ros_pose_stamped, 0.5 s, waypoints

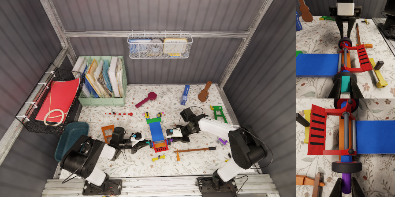R 238 -99 52, -9 55 -83, 99 15 -1, 13. L 212 71 73, 15 -95 -28, -99 -15 -1, 12. Camera -107 67 894, 63 -1 -78, -2 -100 0
right_pose: {position: {x: 0.2385, y: -0.0993, z: 0.0521}, orientation: {x: -0.625, y: -0.724, z: -0.186, w: 0.224}}
right_gripper: {position: 0.0133}
left_pose: {position: {x: 0.2118, y: 0.0711, z: 0.0731}, orientation: {x: 0.605, y: -0.523, z: 0.456, w: 0.389}}
left_gripper: {position: 0.0122}

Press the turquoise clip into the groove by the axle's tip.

right_pose: {position: {x: 0.2393, y: -0.0991, z: 0.0520}, orientation: {x: -0.625, y: -0.724, z: -0.186, w: 0.224}}
right_gripper: {position: 0.0000}
left_pose: {position: {x: 0.2113, y: 0.0712, z: 0.0643}, orientation: {x: 0.605, y: -0.523, z: 0.457, w: 0.389}}
left_gripper: {position: 0.0000}
